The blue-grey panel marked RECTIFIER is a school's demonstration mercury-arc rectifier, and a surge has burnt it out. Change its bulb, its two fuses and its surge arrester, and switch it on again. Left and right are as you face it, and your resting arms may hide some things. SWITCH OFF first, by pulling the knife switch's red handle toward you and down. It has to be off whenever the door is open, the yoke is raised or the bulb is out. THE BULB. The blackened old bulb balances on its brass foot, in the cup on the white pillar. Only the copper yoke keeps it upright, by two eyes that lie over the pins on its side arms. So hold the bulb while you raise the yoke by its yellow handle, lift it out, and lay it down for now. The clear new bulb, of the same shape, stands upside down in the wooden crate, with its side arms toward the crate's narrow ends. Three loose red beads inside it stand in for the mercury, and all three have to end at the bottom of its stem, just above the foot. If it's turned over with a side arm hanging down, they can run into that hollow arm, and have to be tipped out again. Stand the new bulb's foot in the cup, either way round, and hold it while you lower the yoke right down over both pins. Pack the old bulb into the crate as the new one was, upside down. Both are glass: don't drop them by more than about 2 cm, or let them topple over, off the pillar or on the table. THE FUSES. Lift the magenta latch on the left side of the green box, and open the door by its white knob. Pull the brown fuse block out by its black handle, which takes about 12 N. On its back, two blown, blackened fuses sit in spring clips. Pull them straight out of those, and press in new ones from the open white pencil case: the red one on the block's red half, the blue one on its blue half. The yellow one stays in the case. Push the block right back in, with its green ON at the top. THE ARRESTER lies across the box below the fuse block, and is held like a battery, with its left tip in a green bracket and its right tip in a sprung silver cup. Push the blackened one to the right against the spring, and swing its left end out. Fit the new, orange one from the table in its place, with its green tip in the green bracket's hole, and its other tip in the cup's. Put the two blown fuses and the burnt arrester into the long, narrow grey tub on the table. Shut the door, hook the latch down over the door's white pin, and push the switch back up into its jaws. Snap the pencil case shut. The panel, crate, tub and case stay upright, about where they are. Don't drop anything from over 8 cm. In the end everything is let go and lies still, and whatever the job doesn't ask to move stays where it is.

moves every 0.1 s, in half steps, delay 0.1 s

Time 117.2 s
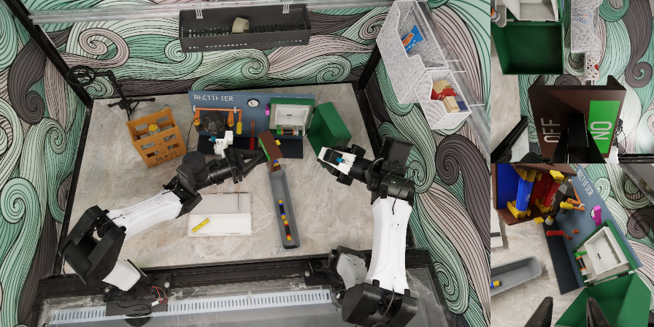C563 R550681349436544563538447576030 L510679349592496540496400499013

R507508490503500490500 L527528550509430491490
R503506492 L525530548509430491490
R501504492 L523520546511430489490
R499502492 L523502544513430487490
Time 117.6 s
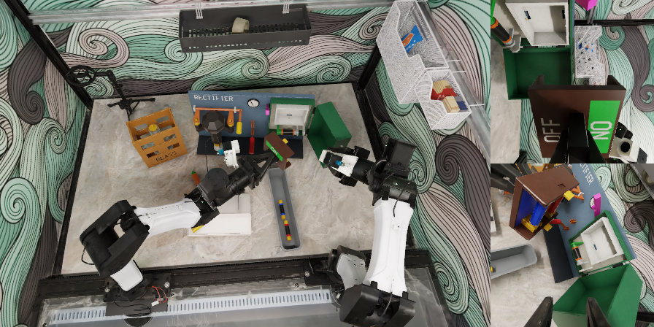C563 R553682349440547565536443574030 L517688352577496563498400496013

R499502492 L521488542515430483490
R498502494 L522488538515432483490
R498502496 L520498533513432485490
R498502498 L518512531511434487490
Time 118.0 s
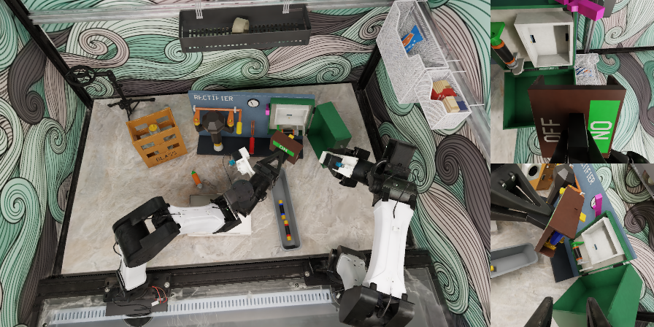C563 R553682348440547565535442574030 L524690356556490582497401490013

L518520527509434489490
L518526523507434490490
L517528521505440492490
L513530519504446494490
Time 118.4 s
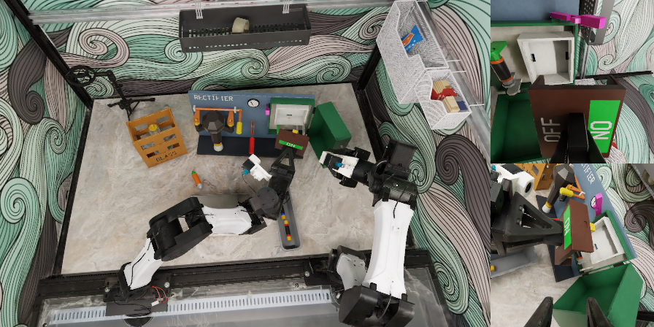C563 R553682348440547565535442574030 L530692360530483594496401483013

L504532526502458496490
L498534534502466500490
L498536536502478502490
L500532534502488504490
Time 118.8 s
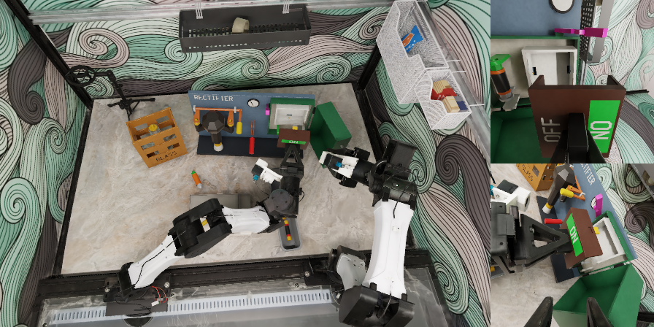C563 R552682348440547565535443574030 L532694364510479597496402479013

L500532530502494506490
L502530528500496506490
L509528523
L515530519500502506490
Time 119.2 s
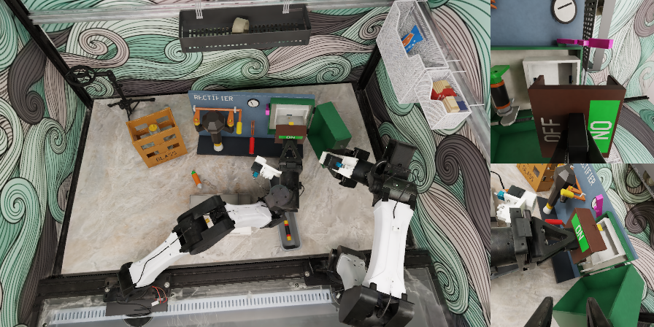C563 R552683348440547565535443574030 L530695369505477597496403478013

L515532515499502508490
L517534517499502508490
L519534519499504510490
L519532517499504510490
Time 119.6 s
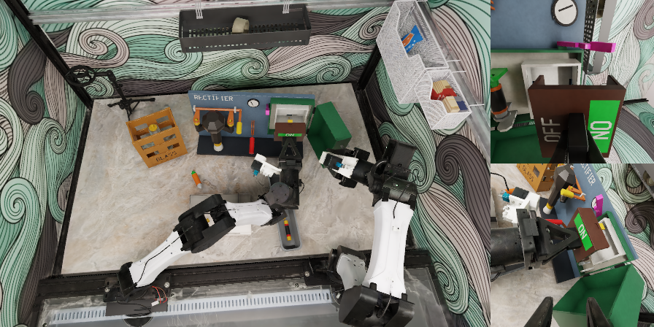C563 R552683348440547565535443574030 L530695371503477597495403477013

L519532513497506510490
L521532509497506510490
L522532505497506510490
L522532505497506510490
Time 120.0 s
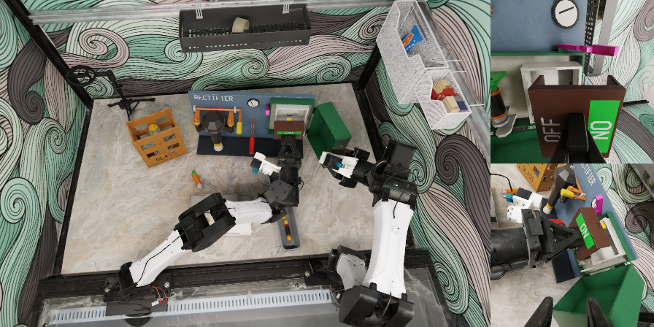C563 R552683348440547565535443574030 L530695372503476597495403477013

L522532503497506510490
L522532503497506510490
L520530503497506508490
L514522503498504506490
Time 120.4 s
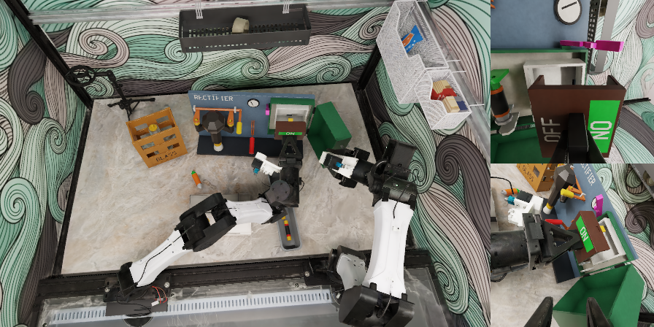C563 R552683348440547565535443574030 L531696373504477597496403477013

L508510501
hold
L500492500
L498494500
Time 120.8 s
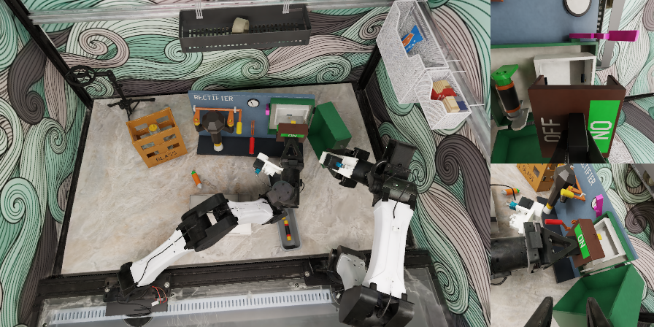C563 R552683348440547565535443574030 L533700373507478597499402478013

L498496498
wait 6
L498498506
L497498514502498500490
L497498522502496498490
L496498528
L494506532
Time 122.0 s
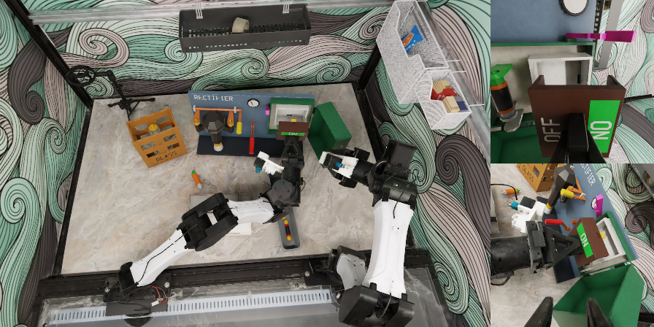C563 R552683348440547565535443574030 L533698374506477597497403477013

L496510532
L502512530498498506490
L506514528498500506490
L507514520498502506490
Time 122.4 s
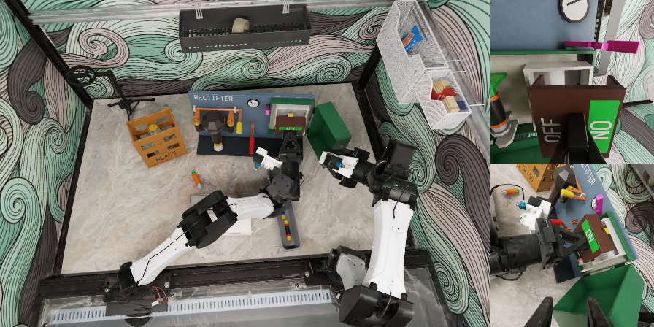C563 R552683348440547565535443574030 L531697378503476597496403476013

L507516520497502508490
L507516522497502508490
L506514524498502506490
L506514526498502506490
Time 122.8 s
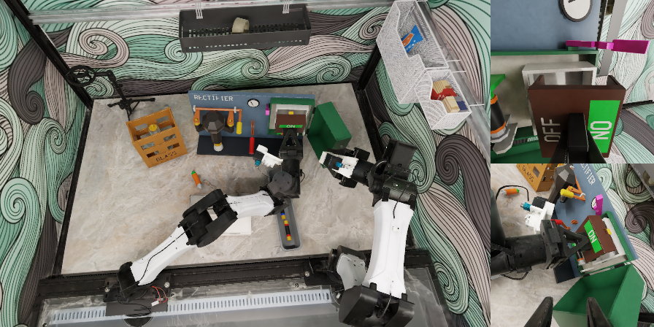C563 R552683348440547565535443574030 L532697380503476597496403477013

L505514520498502506490
L507514514498502506490
L505514510498502506490
L505514510498502506490
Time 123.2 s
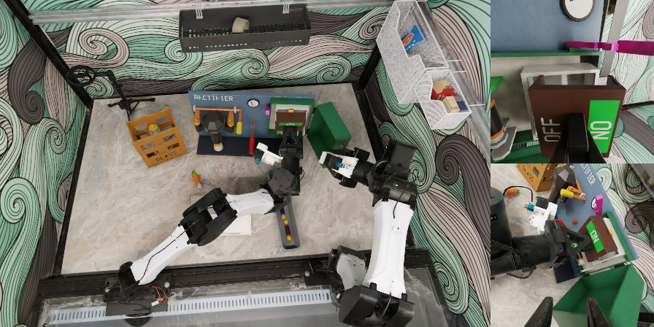C563 R552683348440547565535443574030 L532697382503477597496403477013

L505514510498502506490
L505514510498502506490
L505514510498502506490
L505514508500502506490
L505514508500504506490
L505514508500504506490
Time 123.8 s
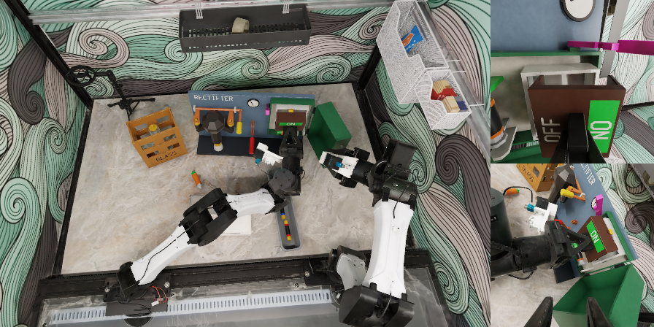C563 R552683348440547565535443574030 L532698382503477597497403477013

L498508504
L496498496
L496496496
L496496496
L496496496
L496496498
L496496498
L496496498
L496496496
L496496498
L496496498
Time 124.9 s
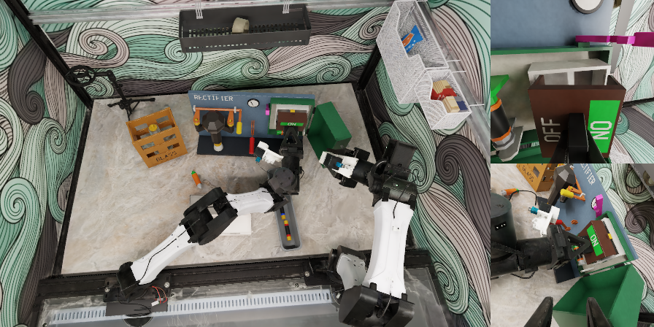C563 R552683348440547565535443574030 L533700383506477597499403477013

L496494498
L496494498
L498494498
L498494498
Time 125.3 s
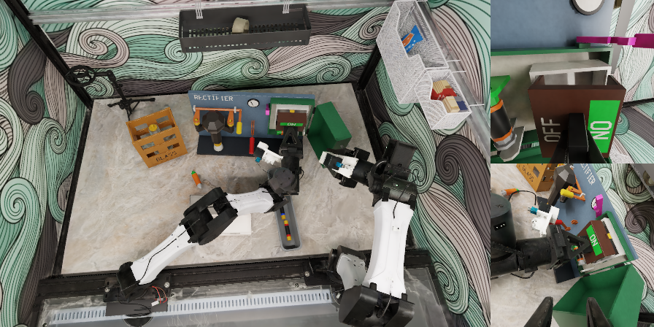C563 R552683348440547565535443574030 L533700383505477597499403477013

L500500496498498500490
L502504494
L502508496498498502490
L500512498496498504490
L500510500
L500510500
L500506500
L500508500
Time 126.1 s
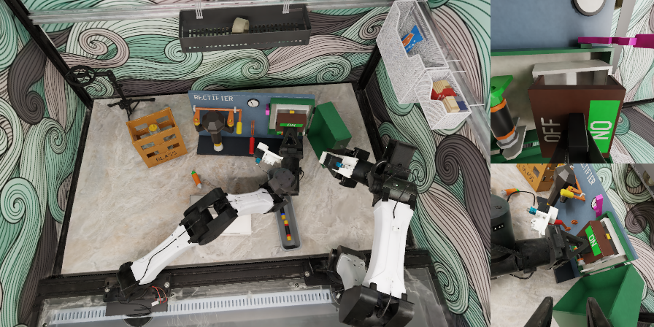C563 R552683348440547565535443574030 L533700383505478597499403478013

L500506500494498502490
L502504502492498503490
L500504504488498503490
L502502504486498505490
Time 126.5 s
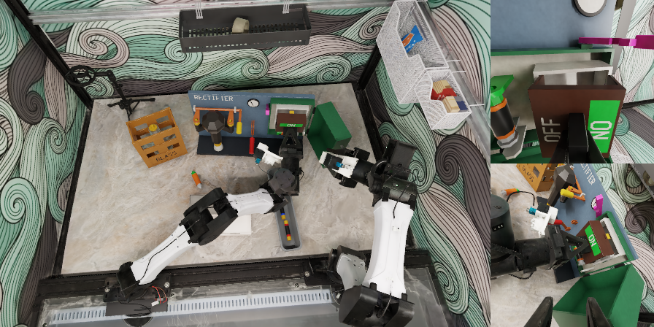C563 R552683348440547565535443574030 L532701383505478598498402478013

L499502508486498505490
L497504512486498505490
L497504514488500505490
L501504512488500505490
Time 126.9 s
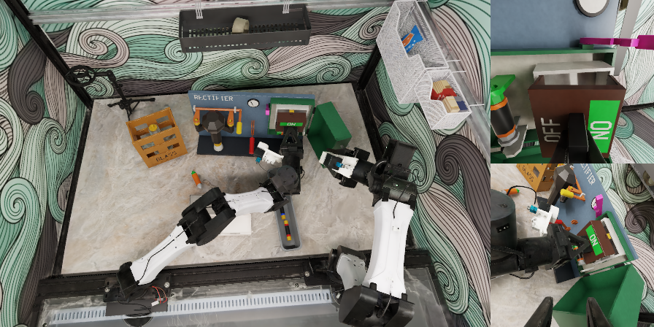C563 R552683348440547565535443574030 L533700383504483598499401483013

L501504516488500505490
L501504520490500505490
L501504518492502503490
L501504516494502504490
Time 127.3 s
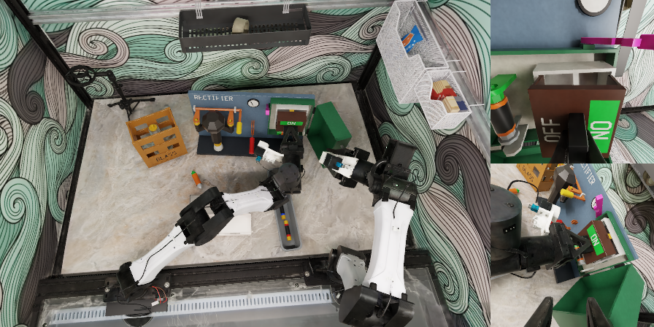C563 R552683348440547565535443574030 L533700384504486599499401486013

L501506516494502504490
L501506516494500506490
L501506516494500506490
L499506514496500504490
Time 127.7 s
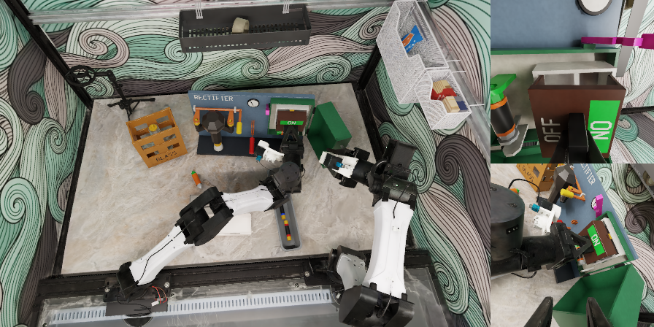C563 R552683348440547565535443574030 L533700384504487599499401487013

L499506512
L499506510
L499506508
L500508504
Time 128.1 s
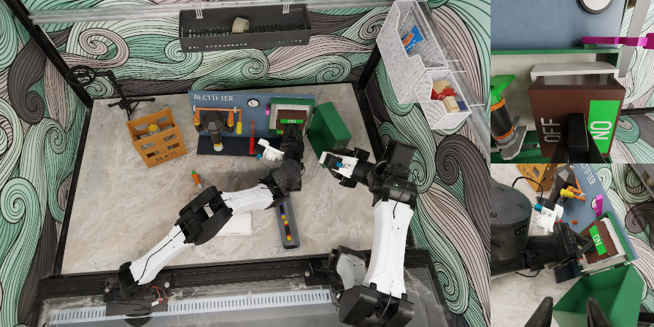C563 R552683348440547565535443574030 L533699385504488599499401488013

L500508502
L500508500
L500508500
L500508500
L500508500
L500508500
L500508500
L500508500
L500506500
L500506500
L500504506494500504490
L499502510490500501490
L501500516488500501490
L501498518486500501490
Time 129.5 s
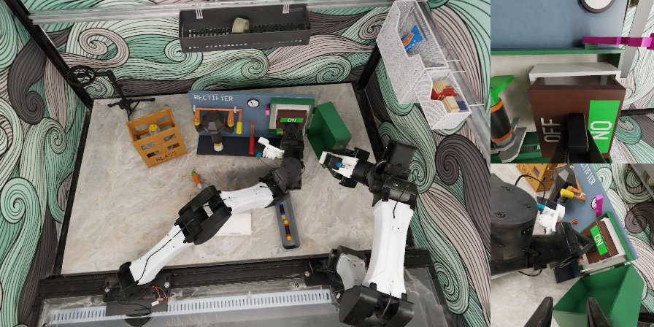C563 R552683348440547565535443574030 L533699387504490599499400490013

L501498520486500501490
L499498520488502501490
L499498520490502501490
L499498522492504501490
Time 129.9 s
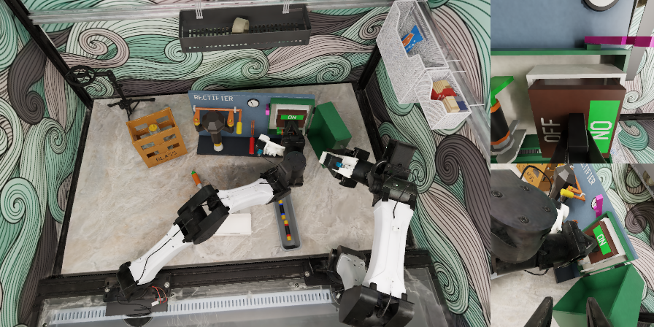C563 R552683348440547565535443574030 L533699389503495600499400495013

L498496524492502501490
L500496526494502502490
L500496526
L501498520
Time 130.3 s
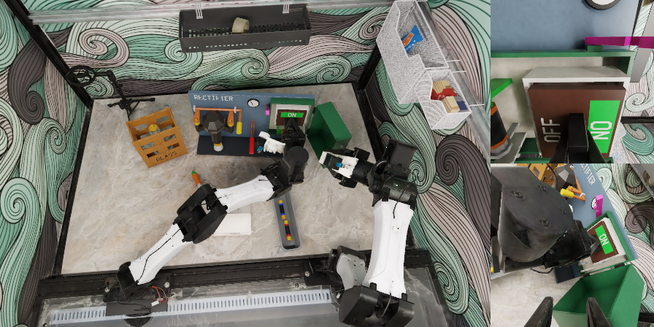C563 R552683348440547565535443574030 L533698390503500600501400500013

L499498516
L499498514
L499498514
L499498510
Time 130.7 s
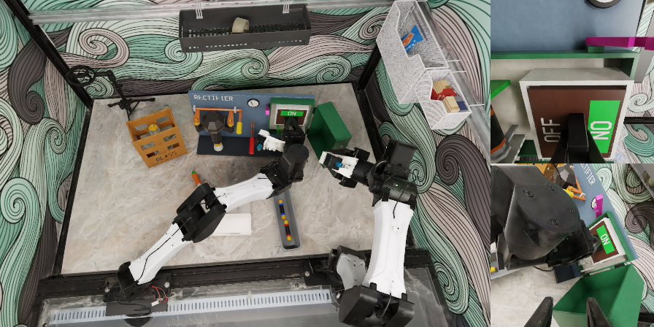C563 R552683348440547565535443574030 L533698392504501600501400501013

L502498504
L500498506
L500498506
L500498504
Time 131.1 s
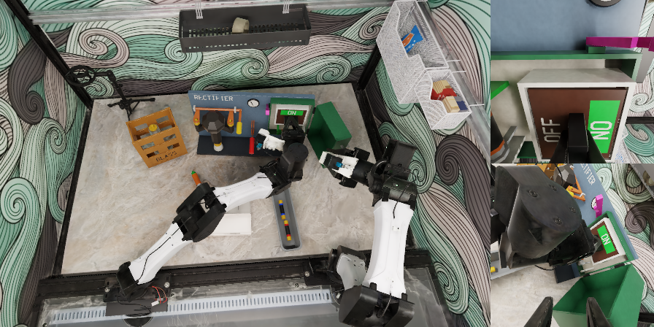C563 R552683348440547565535443574030 L533698392504501600501400501013

L500498504
L500498506
L500498506
L500498506
L500498506
L500498506
L502498500500504498524
L504498494500506498524
L504498494500504498519
L509496487
